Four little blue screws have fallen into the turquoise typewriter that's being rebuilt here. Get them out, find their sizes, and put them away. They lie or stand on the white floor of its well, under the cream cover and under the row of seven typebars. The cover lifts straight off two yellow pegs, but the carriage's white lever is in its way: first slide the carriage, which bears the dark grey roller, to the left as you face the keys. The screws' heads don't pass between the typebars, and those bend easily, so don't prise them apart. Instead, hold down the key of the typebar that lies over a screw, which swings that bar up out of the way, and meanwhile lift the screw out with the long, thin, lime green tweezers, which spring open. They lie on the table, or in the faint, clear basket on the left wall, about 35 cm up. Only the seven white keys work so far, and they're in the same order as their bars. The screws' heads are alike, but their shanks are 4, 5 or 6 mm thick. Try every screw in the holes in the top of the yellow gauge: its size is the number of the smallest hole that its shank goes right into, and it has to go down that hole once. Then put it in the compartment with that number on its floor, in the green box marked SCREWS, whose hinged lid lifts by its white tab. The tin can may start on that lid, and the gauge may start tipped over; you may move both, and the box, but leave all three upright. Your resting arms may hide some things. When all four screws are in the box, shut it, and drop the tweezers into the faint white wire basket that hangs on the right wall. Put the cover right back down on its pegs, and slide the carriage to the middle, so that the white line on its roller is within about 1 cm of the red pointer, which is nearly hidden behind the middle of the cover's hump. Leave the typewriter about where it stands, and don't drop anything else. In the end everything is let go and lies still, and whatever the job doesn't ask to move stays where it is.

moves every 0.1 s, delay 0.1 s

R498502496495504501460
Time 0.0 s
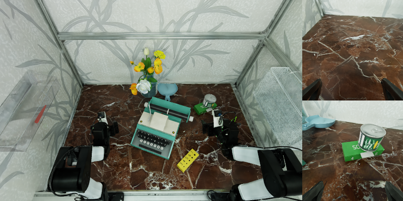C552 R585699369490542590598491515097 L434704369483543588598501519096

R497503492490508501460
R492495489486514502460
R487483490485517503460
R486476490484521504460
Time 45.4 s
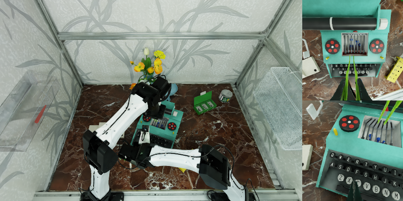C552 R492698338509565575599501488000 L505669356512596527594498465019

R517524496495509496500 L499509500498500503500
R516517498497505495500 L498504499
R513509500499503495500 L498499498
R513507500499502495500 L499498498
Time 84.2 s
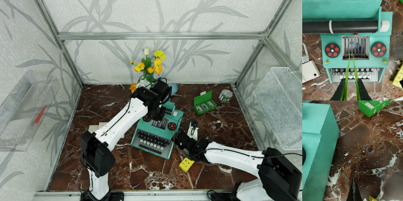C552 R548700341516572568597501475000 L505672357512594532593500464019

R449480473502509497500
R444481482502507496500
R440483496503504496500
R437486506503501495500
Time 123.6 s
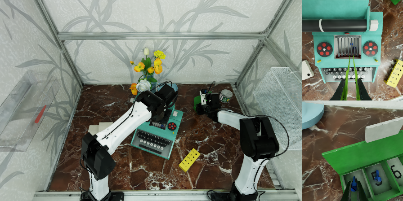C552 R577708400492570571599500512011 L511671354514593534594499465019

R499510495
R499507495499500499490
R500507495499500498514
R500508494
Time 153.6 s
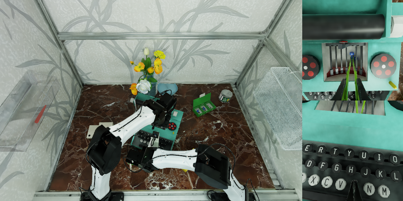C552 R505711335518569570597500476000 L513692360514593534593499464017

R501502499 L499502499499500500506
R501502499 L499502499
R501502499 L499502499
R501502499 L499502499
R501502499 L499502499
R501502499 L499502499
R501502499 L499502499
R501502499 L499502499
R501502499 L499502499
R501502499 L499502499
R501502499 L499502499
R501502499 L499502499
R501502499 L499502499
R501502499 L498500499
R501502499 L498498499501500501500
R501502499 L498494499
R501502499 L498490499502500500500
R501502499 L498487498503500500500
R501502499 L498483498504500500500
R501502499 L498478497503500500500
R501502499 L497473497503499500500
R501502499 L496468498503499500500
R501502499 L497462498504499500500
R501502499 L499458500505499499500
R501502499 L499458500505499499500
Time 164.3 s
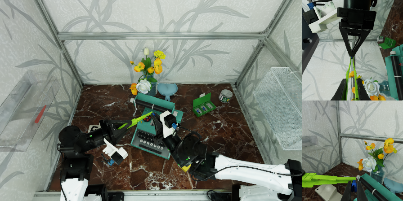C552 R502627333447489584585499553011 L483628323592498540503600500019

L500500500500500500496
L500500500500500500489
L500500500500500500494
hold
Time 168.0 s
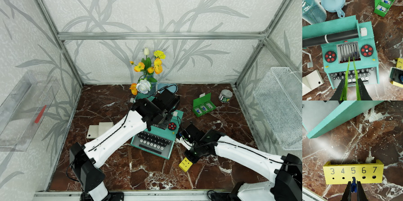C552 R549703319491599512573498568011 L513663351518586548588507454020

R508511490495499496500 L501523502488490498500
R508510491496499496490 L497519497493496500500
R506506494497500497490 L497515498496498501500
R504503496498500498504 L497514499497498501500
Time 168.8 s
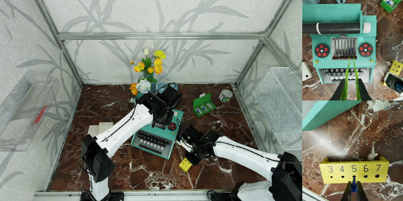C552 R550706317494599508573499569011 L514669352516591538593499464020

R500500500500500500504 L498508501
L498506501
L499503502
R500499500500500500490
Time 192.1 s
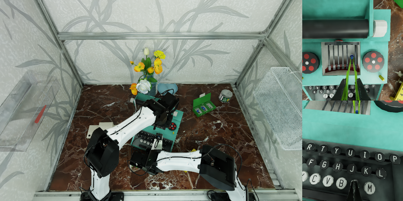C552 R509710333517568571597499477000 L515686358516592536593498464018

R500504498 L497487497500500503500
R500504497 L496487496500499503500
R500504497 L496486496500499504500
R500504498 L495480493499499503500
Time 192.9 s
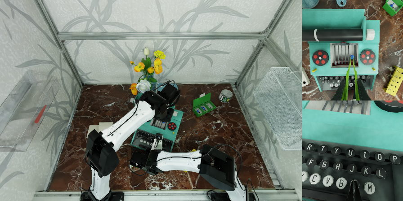C552 R509710333517568571597499477000 L515673358516592537593498464018

R500504497 L494479489494499471500
R500504498 L489482492493498464500
R501504498 L493483495494498461500
R501496497 L501484496494500459500
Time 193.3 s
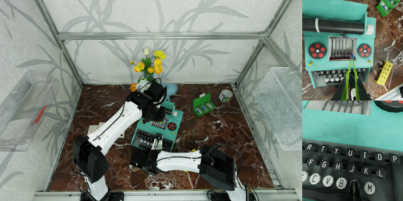C552 R509710333517568571597499477000 L509671355534589529592475470018

R501489497497500499500 L504485495495501458500
R500474498497498502500 L503484496495501457500
R498459500497496506500 L502481496496501457500
R499444506500489519500 L502476497497501457500
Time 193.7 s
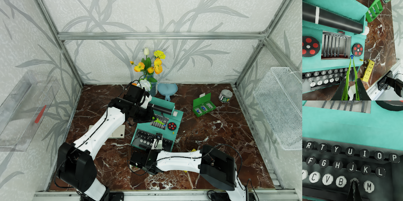C552 R509711331517570569598497479000 L504673354562575524579442480018

R501430515504484531500 L501474496497501457500
R503424524507482541500 L499475495498502457500
R494422531510480547500 L497476494498502458500
R488429532512478549500 L498475494500503464500
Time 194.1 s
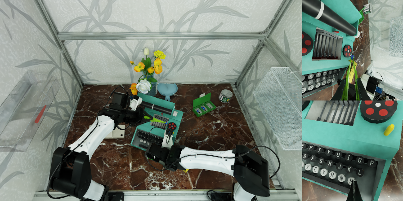C552 R517702332492578563598517490000 L501674355583550523553416493018

R487434530513476549500 L499473494502503470500
R488435529514476549500 L500470494504503474500
R488431528515476550500 L499473492504503476500
R490426525517475550500 L498475492504503478500
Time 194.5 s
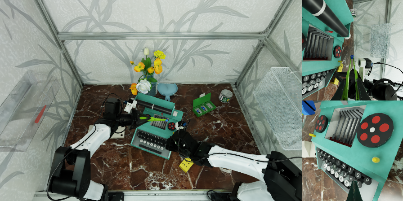C552 R522697338452568556584555504000 L499673355593528524529404500018

R493422522518475549500 L497476492504503480500
R498416519519475548500 L497479492504503482500
R501412517520475547500 L496485492503503483500
R506415515518476543500 L497491491501502486500
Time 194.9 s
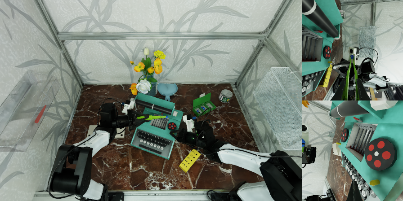C552 R525689346420540546552584517000 L497670355596511525511401502018

R510417512517478539500 L497494491501502488500
R500428510516485529531 L498491491503502492500
R490439510516492520531 L499490492504502495500
R485445509517497513521 L499490492504502497500
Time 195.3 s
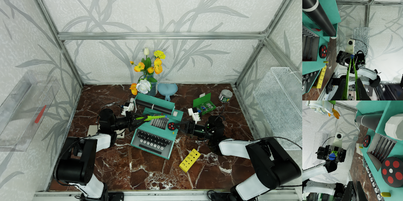C552 R529680350406512532520595522020 L496671355597502526501400505018

R486451510516500509500 L500493492504502498500
R492457510514502507500 L500496492503502499500
R495461511513504506500 L500498492503501499500
R498464511512504506500 L500499493
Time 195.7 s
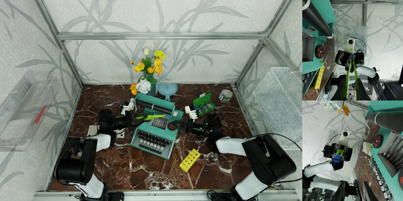C552 R526676350404506527514595526030 L496669354597500525499400503018

R498465511512504506500 L500498495
R498465511512505506500 L500497498
R498464511512505506500 L500497499
R499467510512505505500 L500498499
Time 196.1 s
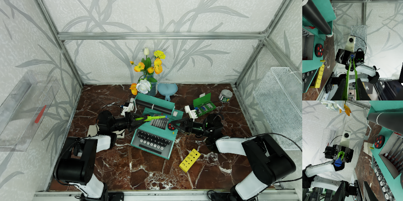C552 R525675351404505527513595528030 L496669353597499524498400502018

R500475507509504504500
R502483504506503502500
R501491501503502501500
R500497500
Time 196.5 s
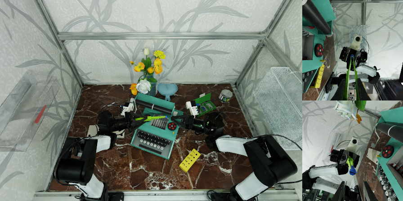C552 R525668353405499530510593536030 L496669353597499524498400501018

hold
R500503500
R500503500
R500503500
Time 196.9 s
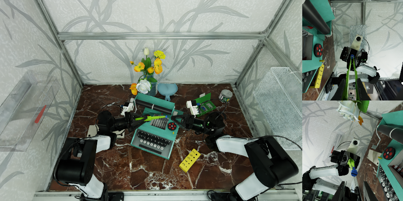C552 R525667353405498531510592537030 L496668353597499524498400501018

R500503500
R500503500
R500503500
R500503500
R500502500
R500502500
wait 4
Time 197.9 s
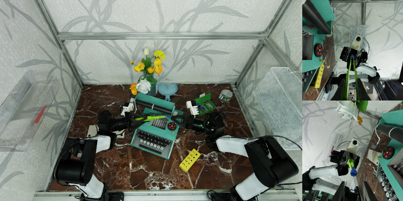C552 R525667353405499531511593536030 L496669353597499524498400502018

R498500501
R495500503
R489499504
R484499506
R484502506
R486505507
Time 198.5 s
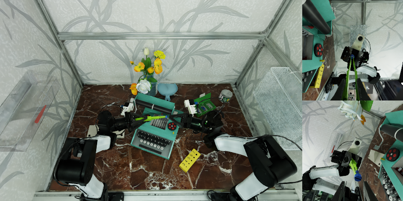C552 R521666353404498529509592538030 L496669353597499524498400502018

R490506506
R493505506
R496505505
R498504504
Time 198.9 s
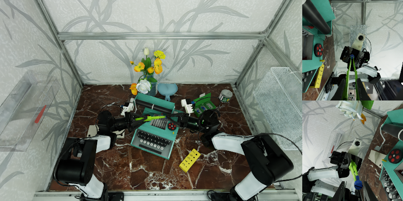C552 R519666354404498530510592538030 L496669353597499524498400501018

R498505504
R498505503
R498505503
R498504502
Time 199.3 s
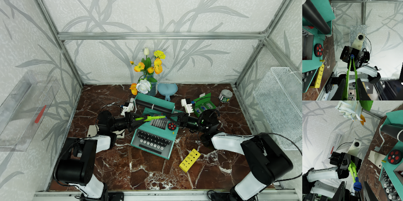C552 R518666355405498530510592537030 L496669353597499524498400501018

R499502501
hold
hold
hold
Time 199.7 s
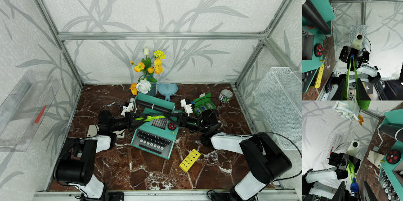C552 R518667355405499531511593536030 L496669353597499524498400501018

R500499500500500500476
R500500500500500500476
R500500500500500500489
R500499500500500501495
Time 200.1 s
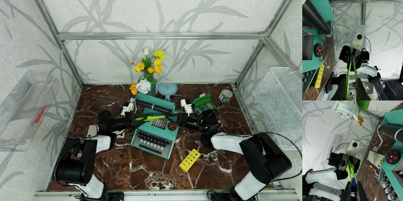C552 R518667355405499531511593536012 L496669353597499524498400501018

R500499500500500501495
R500499500500500500495
hold
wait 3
L500500500499500500514
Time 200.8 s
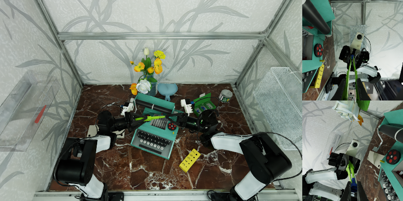C552 R518667355405499531511593536012 L496669353597499524498400501018

hold
L500500500500500500496
L500500500500500500488
L500500500500500500494
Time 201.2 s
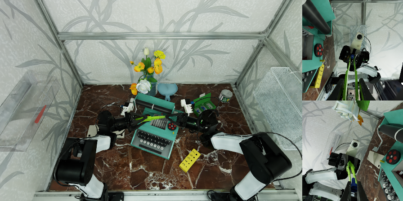C552 R518667355405499531511593536012 L496669353597499524498400502023

hold
hold
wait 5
R505501497500499500490
R510503495500498499490
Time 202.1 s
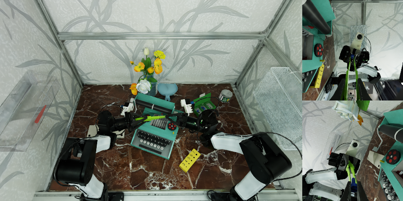C552 R518667355405499531511593536012 L496669353597499524498400502019

R520509490500497493490
R528515484500495488490
R529520480500495483490
R523525478499493479490
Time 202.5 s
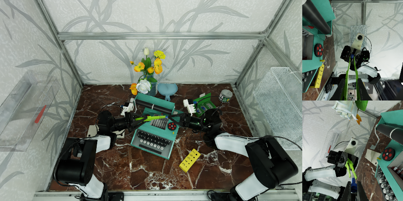C552 R523667354405504531516591537012 L496669353597499524498400502020

R517532475498492477490
R516534476497492476490
R517529478499492477490
R518525479500492478490
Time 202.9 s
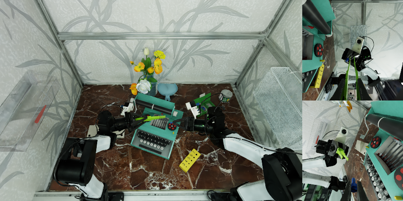C552 R528672349406523526532586539012 L496669353597499524498400502020

R519525478500492477490
R521527478499493476490
R527532474500491469490
R533536468500490463490
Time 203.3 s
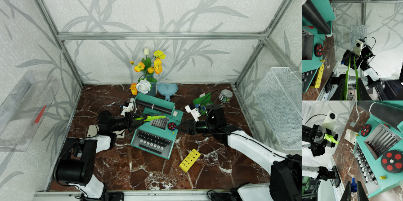C552 R532677344412543520547577544012 L496669353597499524498400502020

R536537465501488458490
R539538463501488456490
R539538461501487455490
R540537462500488455490
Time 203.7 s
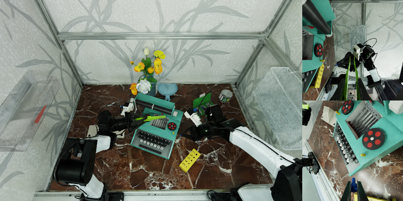C552 R540685337432572515568553551012 L496669353597499524498400502020

R541535464501489455490
R542532467502490456490
R540530470502490458490
R538529472503491461490
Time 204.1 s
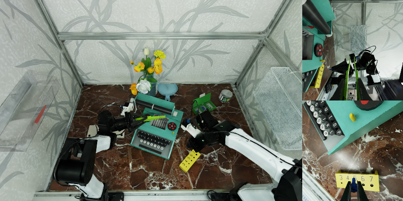C552 R547694327466594510575520562012 L496669353597499524498400502020

R530531479501494472490
R523535485498497482490
R519532489496500489490
R513526492496501493490
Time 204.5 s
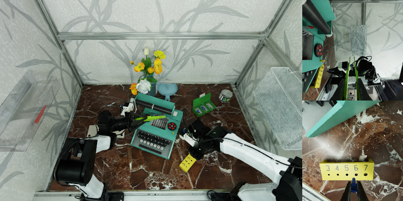C552 R552701322488599512573500569012 L496669353597499524498400502020

R510517494497501496490
R508513494497501497490
R508512493496501497490
R508511492496501496490
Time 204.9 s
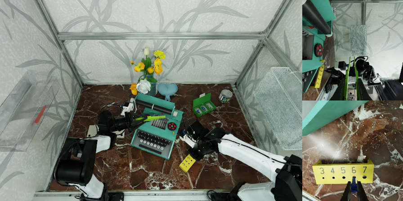C552 R553704322490599513573499569012 L496669353597499524498400502020

R509511491495501496490
R509511491495501496490
R508510491495501497490
R506507493496500498490
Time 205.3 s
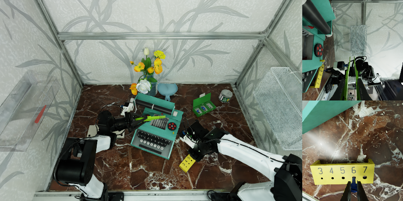C552 R554705321491599511573499569012 L496669353597499524498400502020

R504503496
R502501498
hold
hold
